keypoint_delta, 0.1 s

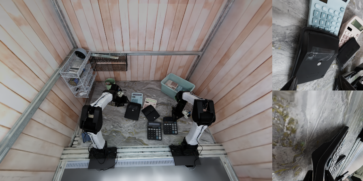R 329 829 355, -25 85 -46, 3 -47 -88, 16. L -88 779 484, 55 82 17, 82 -57 5, 59. Camera 893, 0 78 63, 100 0 0

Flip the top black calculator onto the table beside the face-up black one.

R499506490505483463505495494 L500500500496503500504497500
